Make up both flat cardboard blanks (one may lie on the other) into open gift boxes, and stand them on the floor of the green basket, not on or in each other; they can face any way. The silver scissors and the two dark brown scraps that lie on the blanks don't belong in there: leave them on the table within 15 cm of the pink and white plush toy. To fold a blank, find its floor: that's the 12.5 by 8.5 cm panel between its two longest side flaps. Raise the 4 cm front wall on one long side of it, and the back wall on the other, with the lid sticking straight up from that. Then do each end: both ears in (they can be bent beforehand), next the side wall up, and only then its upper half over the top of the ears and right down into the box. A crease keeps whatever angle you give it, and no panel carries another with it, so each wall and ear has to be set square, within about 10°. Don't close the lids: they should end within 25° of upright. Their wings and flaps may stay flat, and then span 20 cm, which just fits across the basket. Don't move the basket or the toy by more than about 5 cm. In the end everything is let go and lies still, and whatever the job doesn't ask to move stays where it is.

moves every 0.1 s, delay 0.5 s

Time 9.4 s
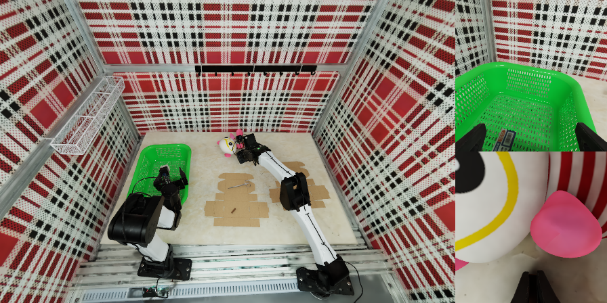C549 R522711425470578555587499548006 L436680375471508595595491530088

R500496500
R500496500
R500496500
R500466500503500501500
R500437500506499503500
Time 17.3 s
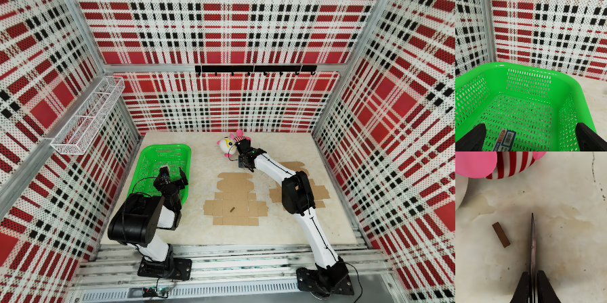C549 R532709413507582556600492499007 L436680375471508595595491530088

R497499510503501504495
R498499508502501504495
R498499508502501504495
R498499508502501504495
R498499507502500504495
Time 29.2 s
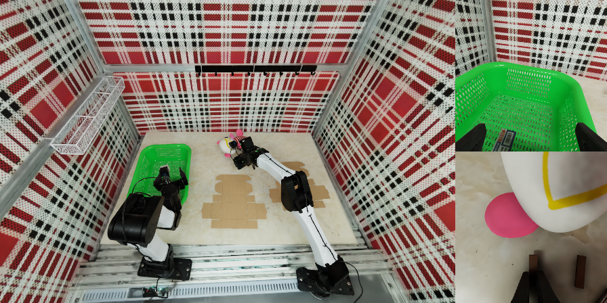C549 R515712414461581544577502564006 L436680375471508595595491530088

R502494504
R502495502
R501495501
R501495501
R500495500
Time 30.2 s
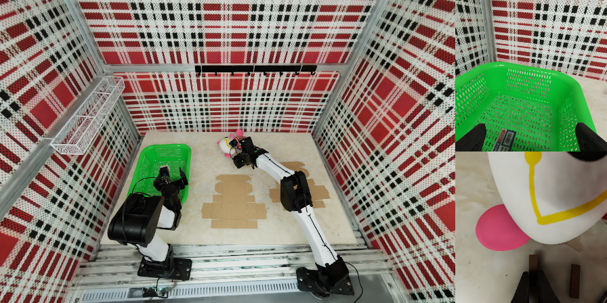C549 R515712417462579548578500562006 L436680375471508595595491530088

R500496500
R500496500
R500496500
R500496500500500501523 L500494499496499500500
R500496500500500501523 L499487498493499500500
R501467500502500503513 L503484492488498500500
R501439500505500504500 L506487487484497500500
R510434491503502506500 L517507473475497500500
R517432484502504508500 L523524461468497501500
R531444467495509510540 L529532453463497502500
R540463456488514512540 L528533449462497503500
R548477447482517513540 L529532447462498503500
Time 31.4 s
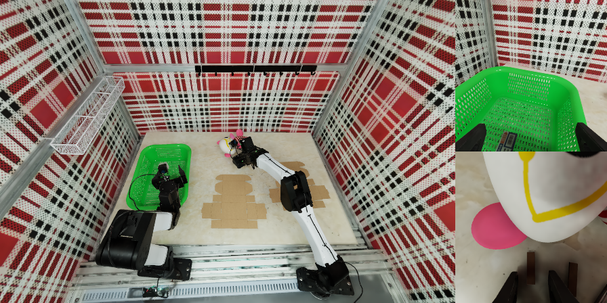C549 R516712417463580548579500562028 L437673374471510595595492530088

R551481443480519513521 L528530445463499502500
R552479441480519512511 L529525444464500501500
R552476440481520512500 L529521445465501500500
R551475439481520511500 L530517445467502500500
R551478438480520511500 L532516445467503499500
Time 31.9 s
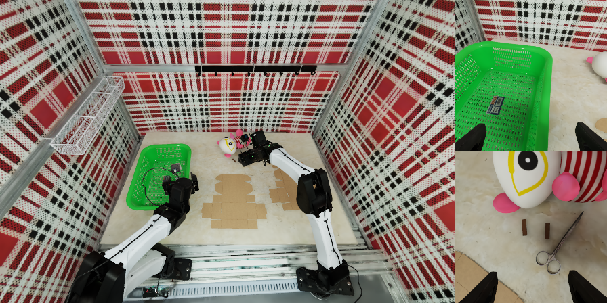C549 R528694406464581546585509552071 L454675362479539589597498524088

R550482437480519510500 L534515446468504498500
R549485436479519509500 L535513447469505498500
R543487440481517508500 L532510452472505497500
R538487446483516507500 L529507457475505498500
R527494461487511505500 L519502470483504498500
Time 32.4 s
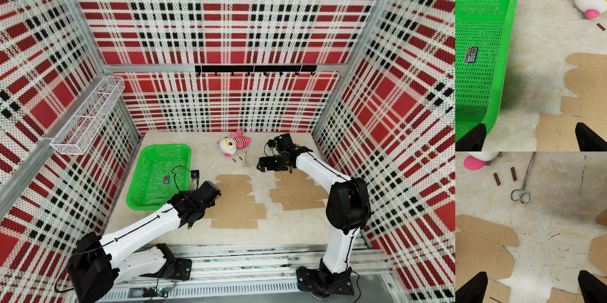C549 R553685386466587537594527522086 L473680345489572568599503512088

R518500474490507504500 L511499481490503499500
R507505484493503503500 L502497489495501500500
R499506488495500503500 L499497493497500501500
R495504490497499503500 L497496496
R495504491497499503500 L497496497
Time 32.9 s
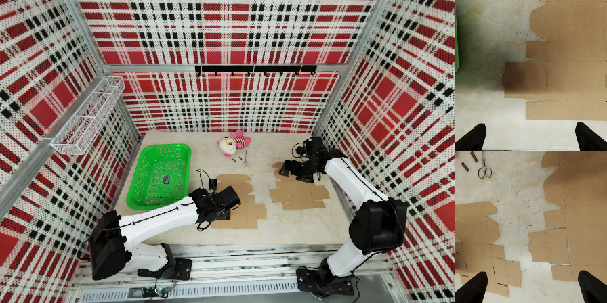C549 R575677368469591529593535491086 L490685330500591542600500501088

R495504492498499503500 L497496497
R495504492498499503500 L496496497
R495502493 L497497498
R496499497 L497499498
R498497499 L498499499
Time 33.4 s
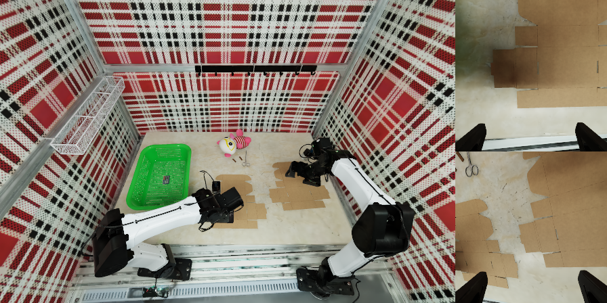C549 R579677365470592526592535484086 L493685327503593537600498498088

R499498499
hold
hold
hold
hold
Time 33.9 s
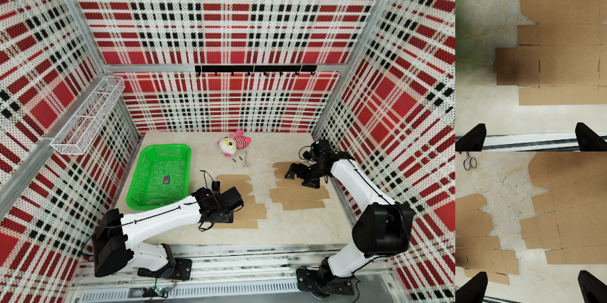C549 R578678363468592524592537484086 L492684326501593536600499499088

L504513499495501499500
L508526498490502499500
L512537499486502496500
L513543501485502494500
L508544502490501492500
L506542502495501490500
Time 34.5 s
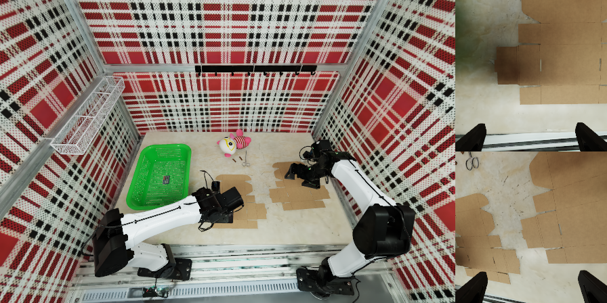C549 R578678362467591524592537484086 L492684326501594535600500499088

L503540501498502493500
L503537501499502496500
L504531502498502500500
L502528502496502503500
L499524500496501504500
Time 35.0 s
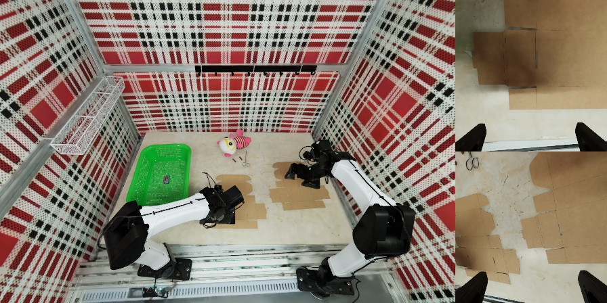C549 R578678362467591524592537484086 L494697326503597522600496501088

L497520498496501504500
L497512499
L497507499
L497507499
L497507499
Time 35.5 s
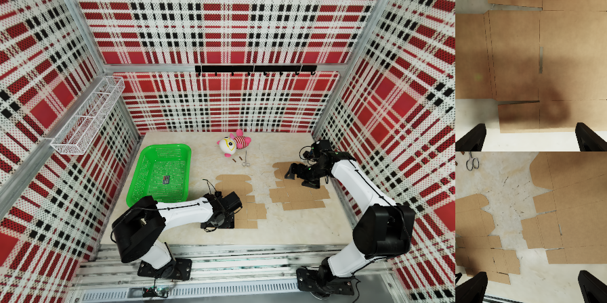C549 R578678363467591524592537484086 L494710325503598518600497500088

L497507499
L497507499
L496507498
L496507498
L495507498
L495506497
L495506497
L495506497
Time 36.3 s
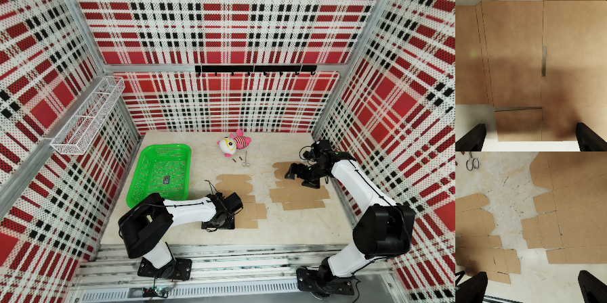C549 R578678363467591524592537484086 L495712326501599517600499500088

L495506497
L500505498499500501490
L505503500499500501490
L504503500499500502490
L502503499499500501495
L500503498499499502493
L499503497499499503494
L497502497499499507491
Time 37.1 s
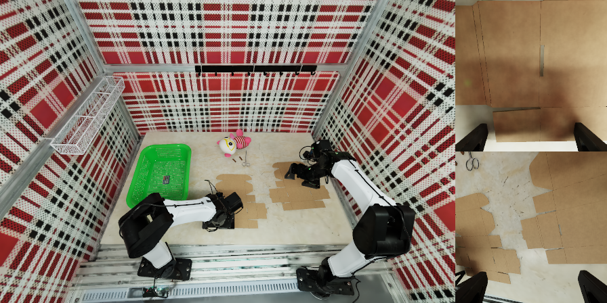C549 R578678363467591524592537484086 L495712326502599517600498500082

L494501497499499511494
L490499496500499519492
L485497494500499525495
L483493494500498535492
L481490493500498542494
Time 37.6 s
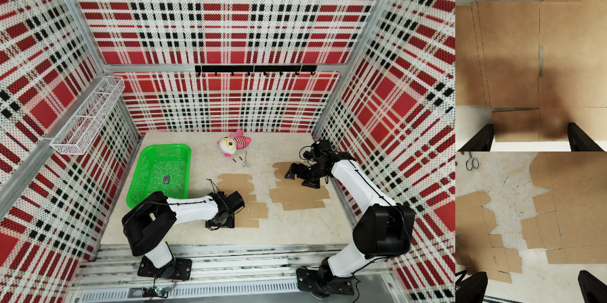C549 R578678363467591524592537484086 L497712327502599517600498500071

L484489494501498546492
L487488495502499545495
L491494496502499529495
L494499496501499512500
L500497498500499487519
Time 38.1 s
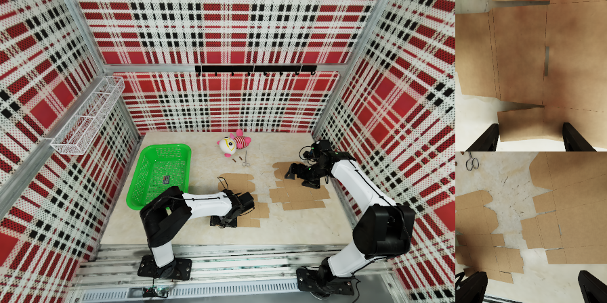C549 R578678363467591524592537484086 L497710328478596516598522500060

L509495500498499469520
L515497502498501453506
L525499504498503444495
L524496504500504444488
L522492504502504447491
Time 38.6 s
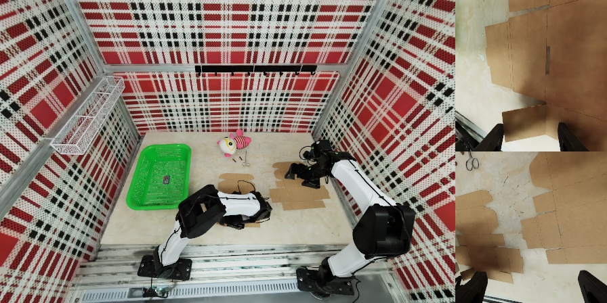C549 R578678363467591524592537484086 L498708328446582518583556498056

L515494503503503462483
L508497500502502475487
L511495502502502485460
L509493503502501490460
L508491503503501494469
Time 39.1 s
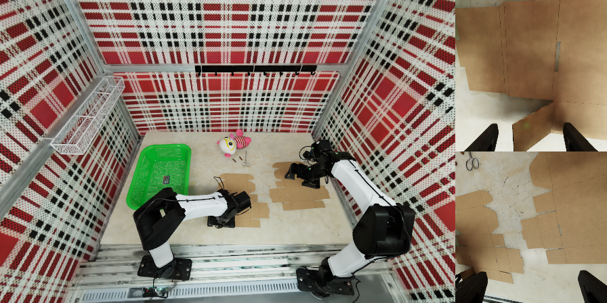C549 R578678363467591524592537484086 L495710327492599515600508501061

L502494500502501497490
L501494500
L501493500
L501493500
L503494500501500513500
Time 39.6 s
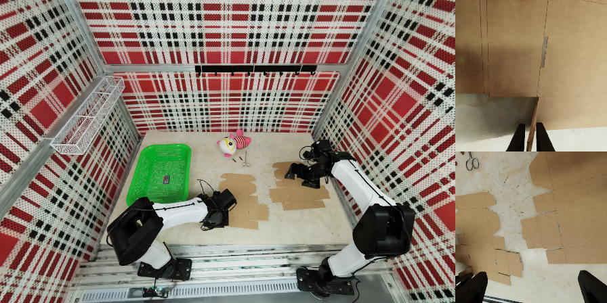C549 R578678363467591524592537484086 L496711326517597515599483500006

L503496499500499529500
L503497501500499527500
L496498502501497519500
L484499501501495511500
L484500501501495509500
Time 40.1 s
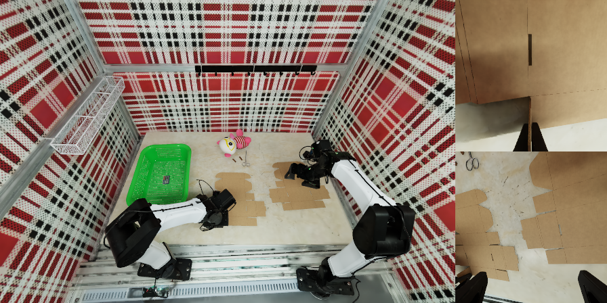C549 R578678363467591524592537484086 L496710326517597516598482500001

L491499503502496506500
L494499504502497504500
L497499503502498503500
L499499503
L501500502
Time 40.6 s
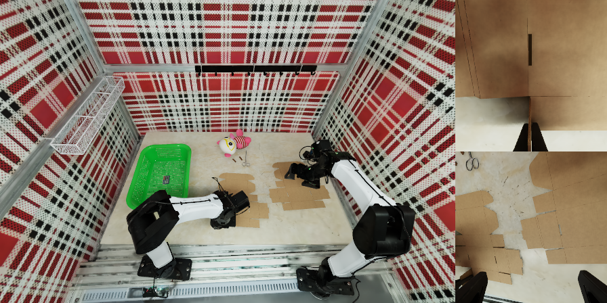C549 R578678363467591524592537484086 L499709325498599514600502497001

hold
hold
hold
hold
hold
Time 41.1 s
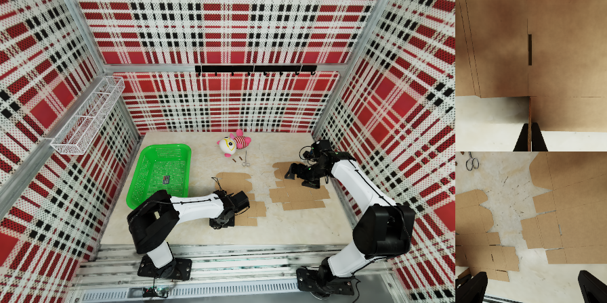C549 R578678363467591524592537484086 L497709326494599516600506500001

L501500500499500499522
L501500500499500499522
L501500500500500500516
hold
hold
hold
